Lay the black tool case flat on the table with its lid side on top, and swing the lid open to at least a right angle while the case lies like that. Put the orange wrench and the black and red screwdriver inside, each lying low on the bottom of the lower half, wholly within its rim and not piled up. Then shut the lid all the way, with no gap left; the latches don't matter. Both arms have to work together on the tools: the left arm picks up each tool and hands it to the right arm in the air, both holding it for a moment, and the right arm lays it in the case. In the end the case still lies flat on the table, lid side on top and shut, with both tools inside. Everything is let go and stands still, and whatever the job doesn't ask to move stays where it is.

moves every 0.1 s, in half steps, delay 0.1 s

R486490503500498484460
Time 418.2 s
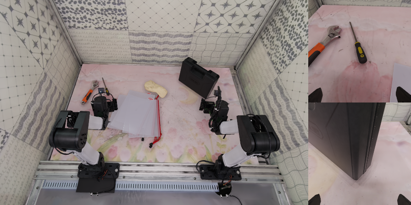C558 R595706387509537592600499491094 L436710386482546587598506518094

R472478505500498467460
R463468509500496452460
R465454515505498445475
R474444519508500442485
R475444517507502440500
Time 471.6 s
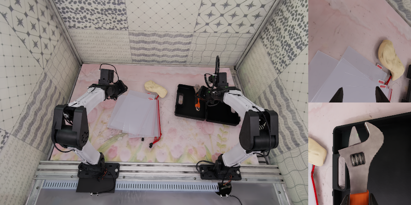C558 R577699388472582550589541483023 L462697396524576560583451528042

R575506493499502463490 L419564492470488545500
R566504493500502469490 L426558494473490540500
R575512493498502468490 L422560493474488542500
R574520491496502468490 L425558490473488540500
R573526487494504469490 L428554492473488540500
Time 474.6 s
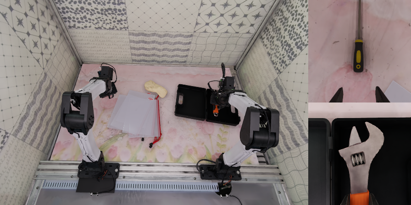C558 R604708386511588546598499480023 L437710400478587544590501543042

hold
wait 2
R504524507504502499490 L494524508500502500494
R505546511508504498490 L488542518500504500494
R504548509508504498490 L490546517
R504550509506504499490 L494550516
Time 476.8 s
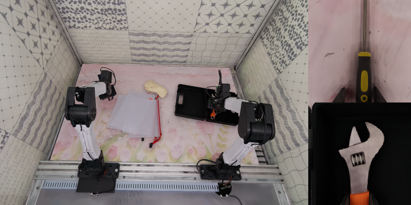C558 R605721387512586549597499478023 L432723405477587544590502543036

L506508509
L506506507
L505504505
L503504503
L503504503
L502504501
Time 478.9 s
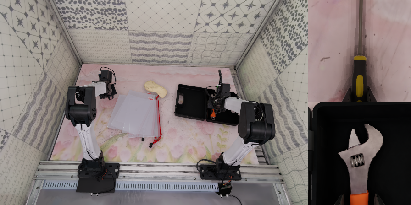C558 R605721387512586549598499478036 L433723406478586545591501542019

R491414488 L499504496
R455396495505498519500 L520468491499502490490
R419396498506494533500 L541432483503504481490
R396422489503492543500 L564418475505508470490
R389442485497492546500 L574404475509508465490
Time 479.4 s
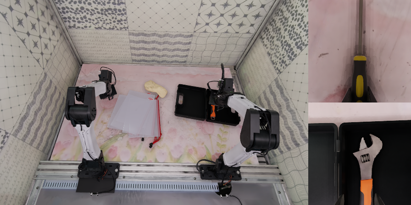C558 R597706387504585552598507481036 L436722403485589542591496541019

R399454485497494544500 L578402484518508464490
R402448490499496546500 L579406488520506464490
R403440494503496545500 L579410488519506462490
R404434498505496544500 L576410491522506463490
R402432498505496544500 L579408492524506463490
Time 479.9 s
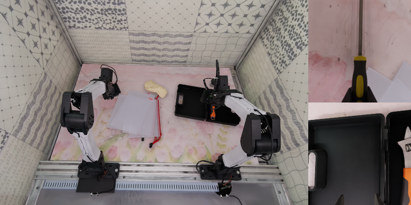C558 R581700384483584551594529484036 L450712398507589545590475537019

R401432499506494546500 L580408492523506461490
R404432498505494544500 L580408496524506463490
R403430500508494546500 L581410496525506461490
R400422505509494545500 L581412496527504460490
R403420506509494545500 L580412498527504460490
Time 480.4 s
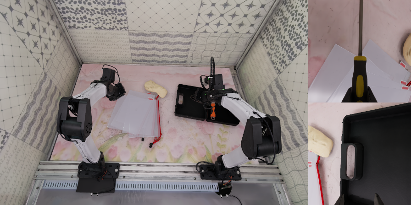C558 R564695383463578550587549488036 L464705393527584546583455533019

R403418506510494547500 L583412501529504460490
R403416506510494547500 L583410503531506459490
R403414506512494546500 L583412501531506459490
R402414504512494546500 L583412503532506457490
R402412504512494548500 L585410503532504457490
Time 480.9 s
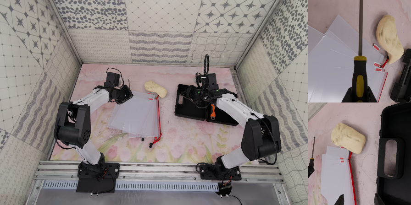C558 R548687383445567550574567491036 L478702388546575548572437529019

R406414503510494547500 L583408503532504457490
R433430503509494535500 L589406502534506454490
R459448502506496525500 L594404503535506450490
R480462503504498517500 L583406503536504454490
R486468502503498512500 L585402503535504452490
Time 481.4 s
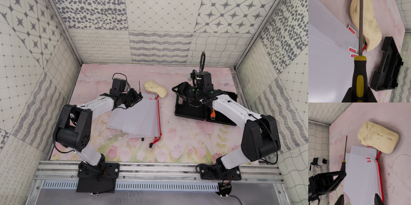C558 R538680383435556551562578494036 L494700383563561548557422525019

R487474499502498510500 L590398504537504449490
R489474499502496510500 L582398506537504451490
R489476499504496507500 L585400501537504449490
R492478500503498505500 L581408502533504450490
R496482501 L577414501531504453490
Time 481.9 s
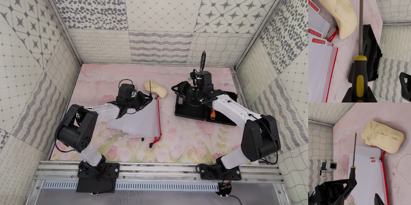C558 R536679383433554551560580494036 L509696379576542550539409517019

R496484501 L553416505529502462490
R498486500 L543412508528500466490
R498490500 L539414507529500468490
L542422502527500468490
L537430501524500471490
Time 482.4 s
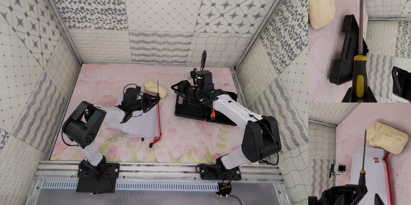C558 R536676383432552551559581496036 L518693377582528549526404512019

R502504500 L528432503522498474490
R502504500 L522428507525496475490
R502504500 L522428505525496477490
R502504500 L522432505523498478490
R502504500 L521434503523498478490
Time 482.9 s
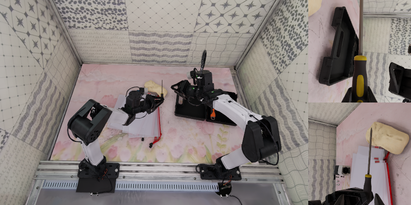C558 R536676383432552551559581496036 L523692376585522549519402511019

R502504500 L514436505522498480490
R502504500 L510436506520496482490
R502504500 L506434507521496484490
R502504500 L504438507519496487490
L503440505519496487490
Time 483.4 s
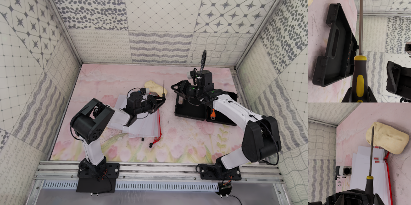C558 R536676383432552551559581496036 L524691376585518549516402510019

L503442505519496487490
L503444503518498489490
L501452504516498490490
L500460502513498493490
L500468502509500494490
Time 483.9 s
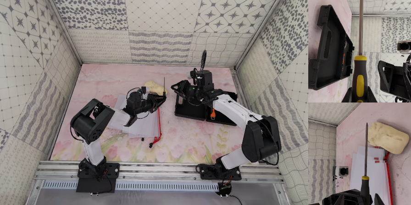C558 R536676383432552551559581496036 L525687377585512551512401504019

L500480500
L500492500
hold
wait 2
R482512501502500500500
R465520501504500499500
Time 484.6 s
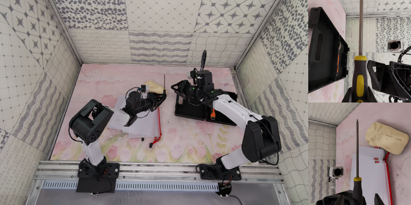C558 R536676384432552552559581496036 L525684377585509551510400501019

R455524501
R464524505
R474530511500502500500
R481532513
R478532510
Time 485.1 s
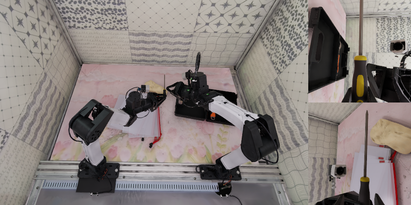C558 R529678382431551552559581500036 L525684377585509551510401502019

R477532508
R479530507
R481530507
R481530507
R483530506
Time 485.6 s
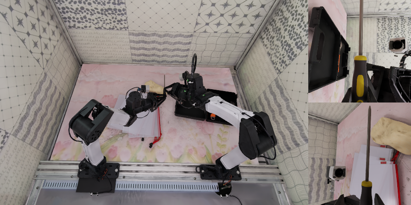C558 R526680383431550552559581500036 L525684377585510551510401502019

R489526507
R493524506
R495522505
R495522505
R495524503
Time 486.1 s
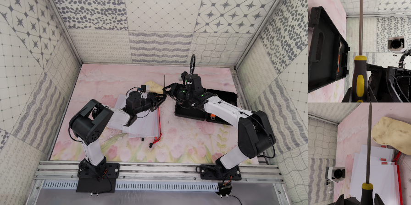C558 R525681383431550553559581500036 L525684377586510551510401502019

R494522501
R496512501
hold
hold
hold
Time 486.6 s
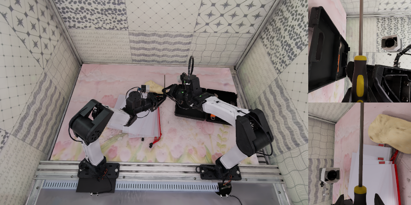C558 R524684383432552552559580498036 L525684377586510551510401502019

hold
hold
R500498500502500501464
R500498500502500501464
R500498500502500500484
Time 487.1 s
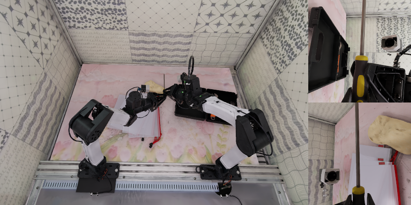C558 R525684384432552552559581497016 L525684377586510551510401502019

R500498500502500500485
R500498498502500500485
hold
hold
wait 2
L500500500500500500526
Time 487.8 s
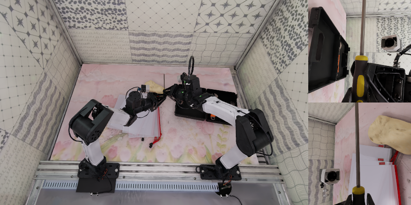C558 R524684384432551553559581498016 L525684377586510551510401501019

L500502500500500500526
L500500500500500500521
R503510495 L503490497
R502510493 L503488497505500497500
R502510493 L503488497
R502510493 L503488497
R502510493 L503490497
R531512494495498495490 L478490493
